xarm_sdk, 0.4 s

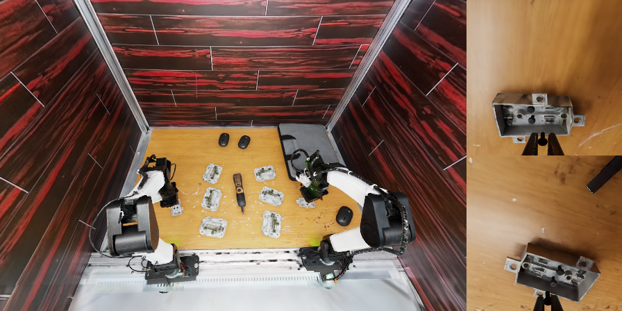R 226 -288 50, 0 0 -100, 30 -96 0, 7. L 250 323 50, -1 0 -100, 99 17 -1, 6. Camera -109 90 862, 60 -5 -80, -7 -100 1
right.set_servo_cartesian([226.1, -288.0, 50.3, -180.0, 0.3, 17.2])
right.set_gripper_position(63)
left.set_servo_cartesian([250.3, 323.1, 50.3, -179.4, 0.0, 99.6])
left.set_gripper_position(59)

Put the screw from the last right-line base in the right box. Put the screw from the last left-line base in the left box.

right.set_servo_cartesian([226.3, -288.7, 40.2, -179.9, 0.2, 14.4])
right.set_gripper_position(36)
left.set_servo_cartesian([248.8, 323.6, 40.4, -179.2, -0.2, 98.8])
left.set_gripper_position(32)
